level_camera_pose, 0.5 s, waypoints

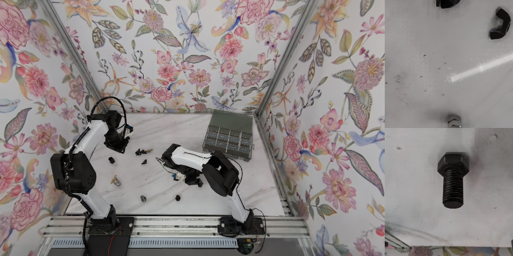R 46 805 336, 60 80 -2, 3 1 100, 56. L -374 746 460, 0 100 0, 92 0 -39, 14. Camera 899, 0 77 64, 100 0 0
R512701334560580498503501600056 L406686365500600500592500461014

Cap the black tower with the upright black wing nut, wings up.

R512701334561579497503502600056 L416700391500600500587500450013
